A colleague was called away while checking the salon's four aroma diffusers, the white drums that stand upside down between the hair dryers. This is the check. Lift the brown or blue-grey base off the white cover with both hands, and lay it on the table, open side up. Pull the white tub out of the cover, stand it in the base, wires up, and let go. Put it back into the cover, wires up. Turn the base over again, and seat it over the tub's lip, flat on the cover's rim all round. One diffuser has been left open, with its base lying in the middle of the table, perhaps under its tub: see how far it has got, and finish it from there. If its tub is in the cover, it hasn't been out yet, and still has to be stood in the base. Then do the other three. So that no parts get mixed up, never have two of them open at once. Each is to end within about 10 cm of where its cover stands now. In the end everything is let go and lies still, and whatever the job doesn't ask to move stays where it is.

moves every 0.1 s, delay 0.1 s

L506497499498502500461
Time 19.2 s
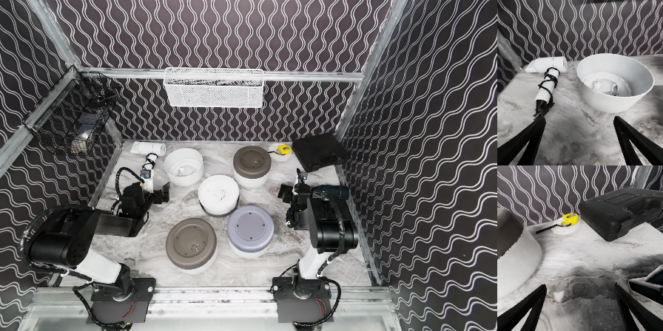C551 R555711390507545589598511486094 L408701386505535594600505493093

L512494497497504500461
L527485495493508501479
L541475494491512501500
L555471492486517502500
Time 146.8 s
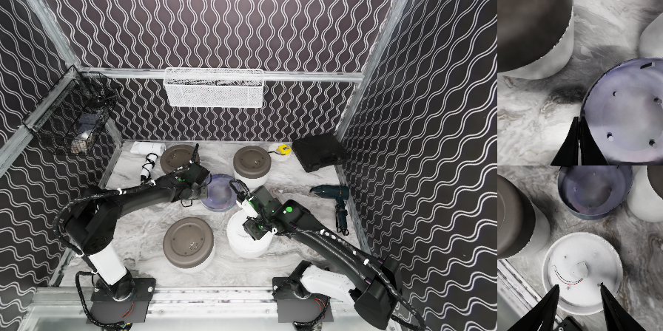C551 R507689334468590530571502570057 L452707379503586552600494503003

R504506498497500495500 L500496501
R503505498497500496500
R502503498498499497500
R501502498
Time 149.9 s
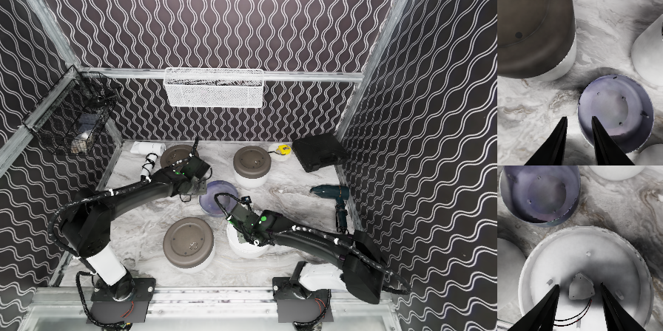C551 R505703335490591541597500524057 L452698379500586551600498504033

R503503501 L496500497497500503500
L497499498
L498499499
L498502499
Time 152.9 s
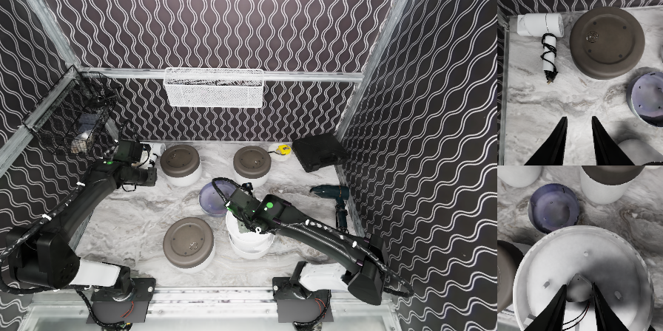C551 R506680336490590542597500523036 L410681377501586551600502494033

R498489501 L505496493500506498500
R488497512500497501490 L504496493500504497500
R479497522500495502490 L504496494501503497500
R466494537502491505490 L504495494501503497500
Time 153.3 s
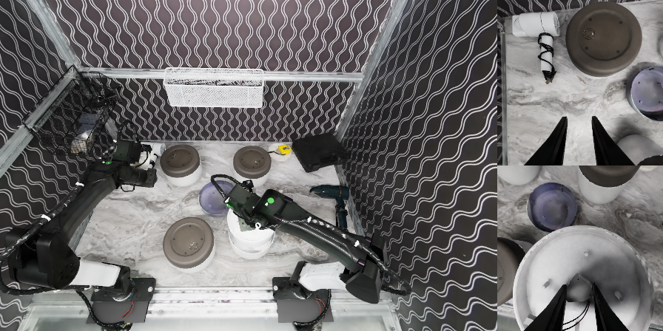C551 R506679336494592539597497524036 L411681376503586550600502490033

R456492548503488508490 L503495495501502497500
R447491556505482510490 L502496495501502498500
R442490561506479510490 L501499497
R439489563508475511490 L501501498
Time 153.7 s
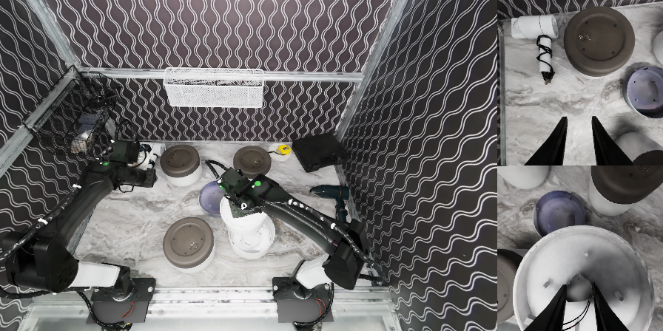C551 R498680348490593536595497532036 L411679376506586551599500489033

R438488564510474511490 L501502499
R442488559511474511490
R446487556512474510490
R454492547512478509490
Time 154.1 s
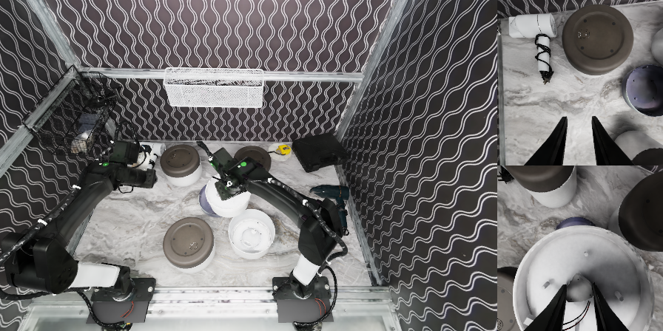C551 R483681365478591536586500551036 L412680375506586551599500488033

R461497540511481509490
R471507527509487508490
R478513520507491508490
R483519515507495508490
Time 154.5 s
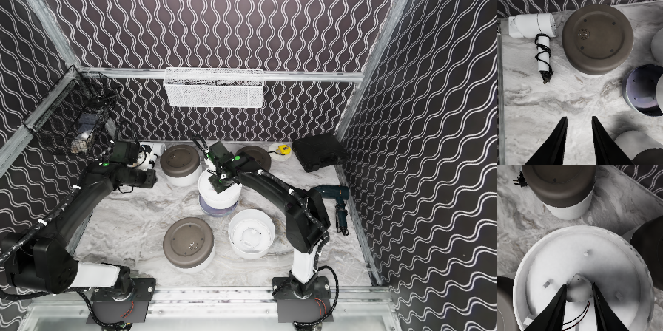C551 R476684373471589536577499564036 L412680375506586551599500488033

R486527513505497507490
R487522513505498507490
R486515515506498507490
R486505516506498508490
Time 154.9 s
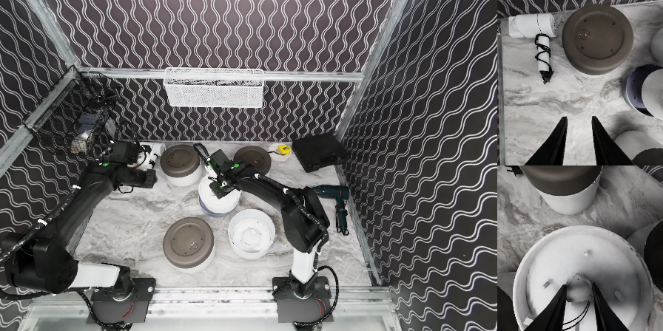C551 R476693373470589535575499566036 L412680375506586551599500488033

R487500515505499507490
R488497513505499507490
R489497512504499506490
R489498511504499505490
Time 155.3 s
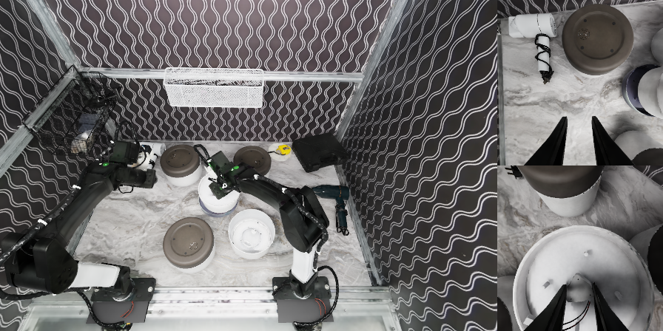C551 R475694374468587537575499566036 L412680375506586551599500488033

R490498510503499505490
R491498509503499505490
R493497507503499504490
R495497505502499503490
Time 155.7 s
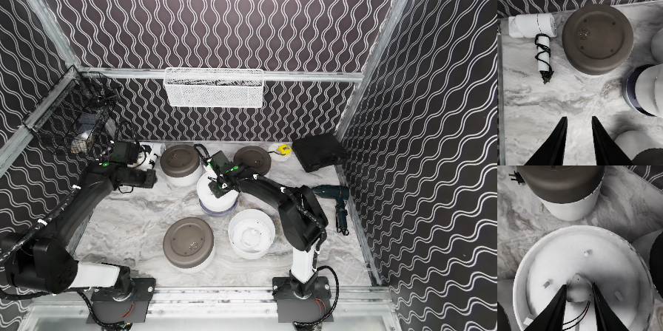C551 R473694376465585539575500566036 L412680375506586551599500488033

R498499502
hold
hold
R501502499
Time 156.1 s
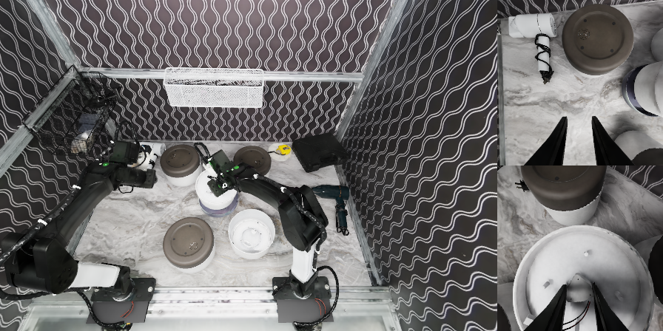C551 R472694377463584539574501567036 L412680375506586551599500488033

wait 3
R501501499
R502502499499501499490
R502508499498502498490
R503513499497502497490
R503520499496502496490
R503524498495502495490
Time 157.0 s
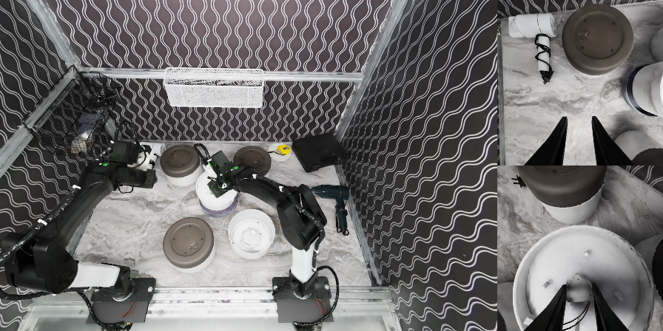C551 R472696377465585538574501567036 L412680375506586551599500488033

R503525498495502495490
R503525498495502495490
R502519498496502496490
R502514499497502497490
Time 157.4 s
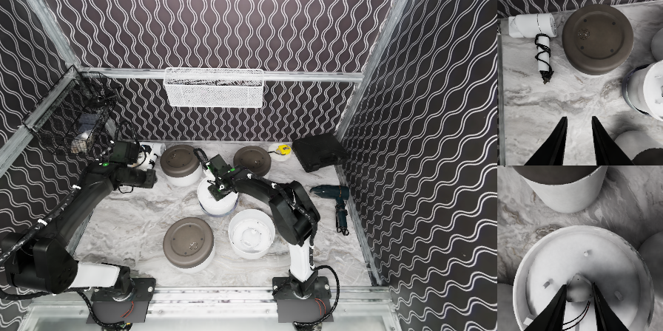C551 R472704376469589533574501567036 L412680375506586551599500488033

R502507499498502498490
R502504499
R502504499498502498520
R502504499499502498520
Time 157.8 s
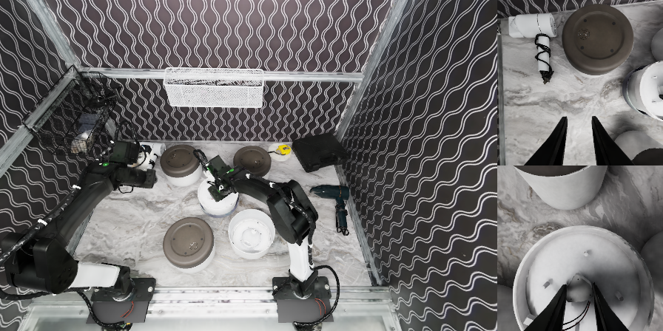C551 R472706376469589533574501567038 L412680375506586551599500488033

R502504499499502498514
R502504498
R502504498
R502504498
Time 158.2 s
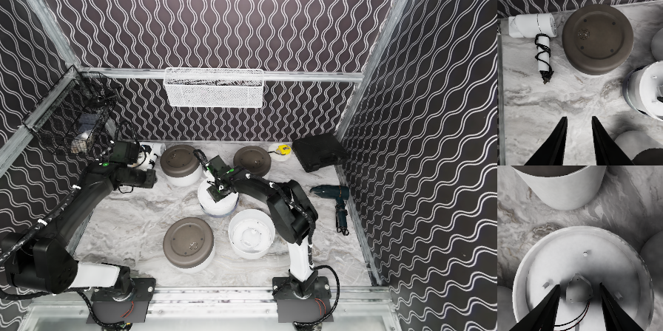C551 R472706377470589533575501566054 L412680375506586551599500488033

R502504498
R503503498
R503498498499500499500
R503492499501500500500
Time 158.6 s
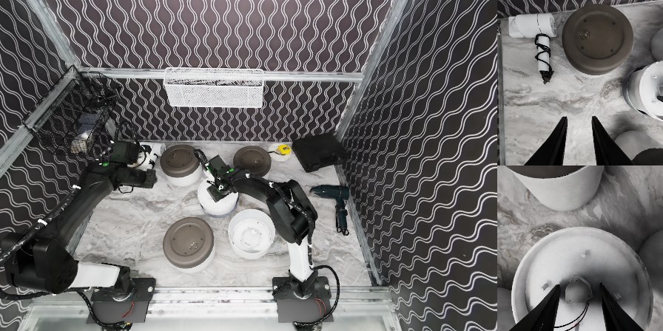C551 R472706377470589533576501565054 L412680375506586551599500488033

R502484499502500502500
R501475499504499503500
R501472499505499504500
R500470499505499504500
R498470501506499505500
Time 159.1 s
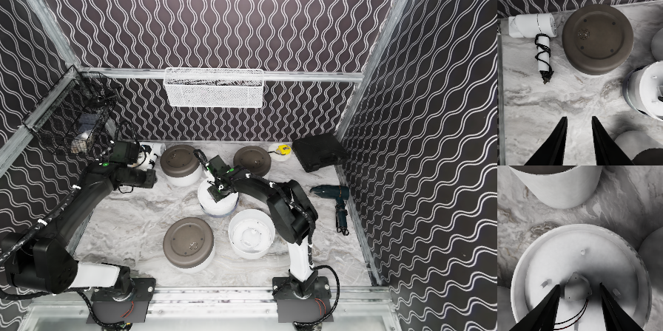C551 R473706376471590533576501565054 L412680375506586551599500488033

R497471502506499506500
R496472503506499506500
R496473503506499506500
R495473502506499506500
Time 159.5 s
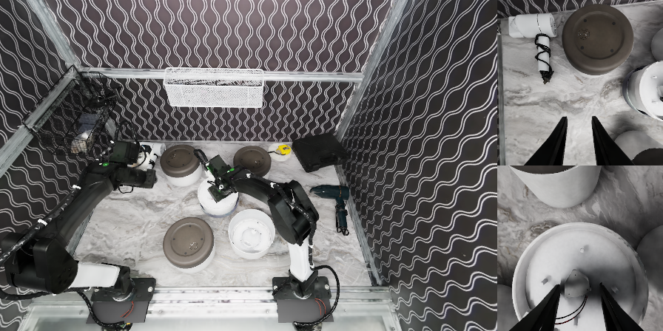C551 R474705376472590533576500565054 L412680375506586551599500488033

R495473502506499506500
R496476502505499505500
R497484503504499504500
R497495502
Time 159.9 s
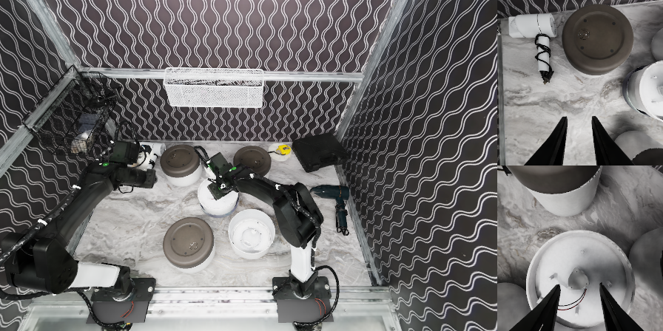C551 R473699377468588536576501565054 L412680375506586551599500488033

R497501501
R498502500
R499503500
R500503499
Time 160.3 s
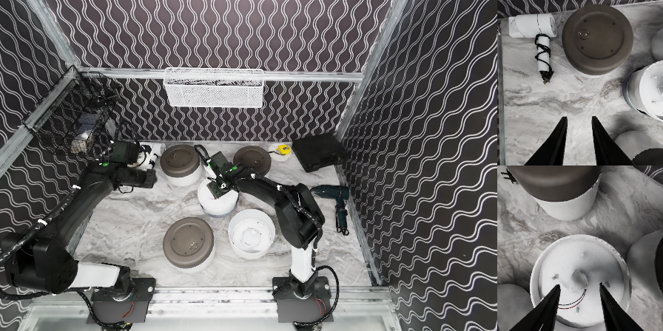C551 R473697377467586538576501565054 L412680375506586551599500488033

R500503499
R501503499
R501503500
R500502500
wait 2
R500504499499500499500
R500507499498499499500
R499512499498498498500
R499515498497498497500
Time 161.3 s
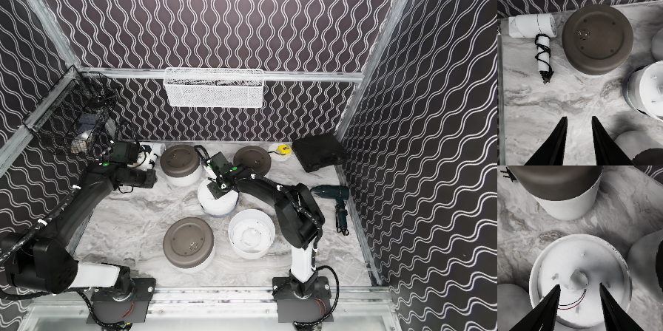C551 R473698377467587538576500565054 L412680375506586551599500488033

R499518497496497497500
R499517498496498497500
R500516498497498497500
R499516498497498497500
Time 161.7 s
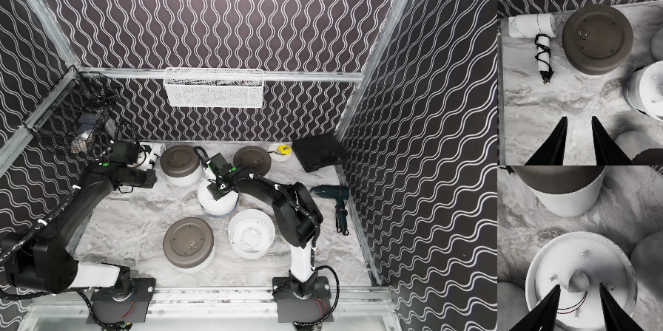C551 R473701377468588536574500567054 L412680375506586551599500488033

R499516498497498497500
R500516498496498497500
R500514498497499498500
R500511498497499498500
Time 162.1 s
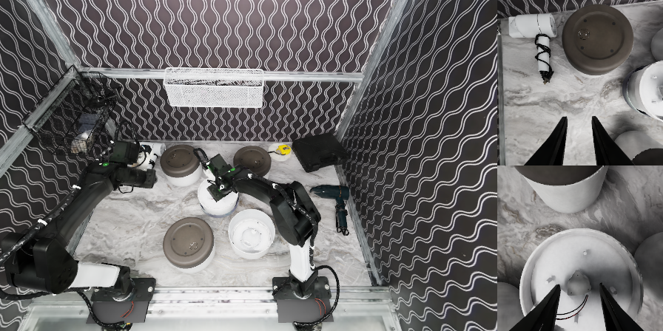C551 R473703377469589534573500568054 L412680375506586551599500488033

R499509498
R500509499
R500509499
R500508499
R499506499
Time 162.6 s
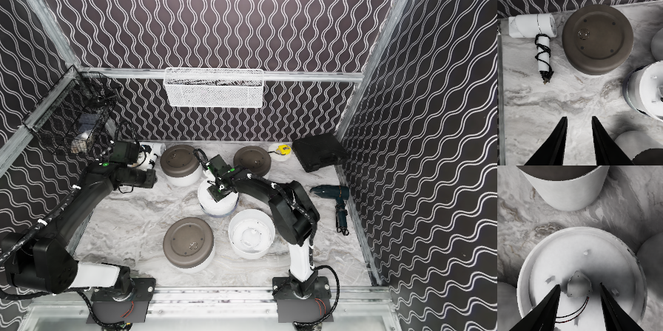C551 R473704376469589533573500568054 L412680375506586551599500488033

R499502499
R500499500
hold
R500499500500500500468
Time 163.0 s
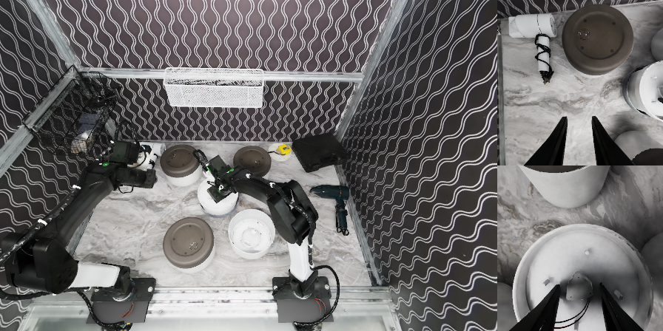C551 R473706376470590532573500569054 L412680375506586551599500488033

R499499500500500500468
R500499500500500500484
R500499501500500500488
R500491501500500500488
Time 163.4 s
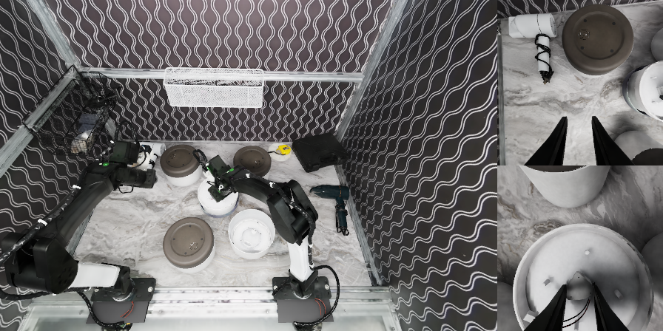C551 R472706376470590531573500569036 L412680375506586551599500488033

R500483500501500500488
R499466500
R499452501
R500439502
